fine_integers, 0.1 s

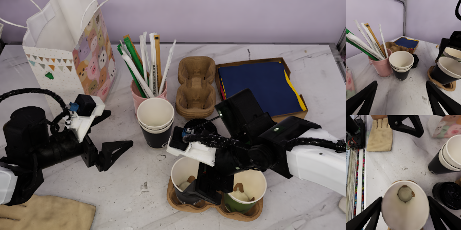R 205 -60 123, 11 64 -76, 99 -17 0, 88. L 301 105 143, 56 -79 -25, -82 -58 2, 92. Camera -104 -30 722, 61 2 -79, 2 -100 -1
20509,-5993,12301,-19817,-16679,-7302,8783,30058,10455,14292,18784,-9577,14482,9244

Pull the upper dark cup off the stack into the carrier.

20343,-6271,11983,-20022,-16663,-7101,8606,29907,10737,13250,19079,-9598,14304,9320
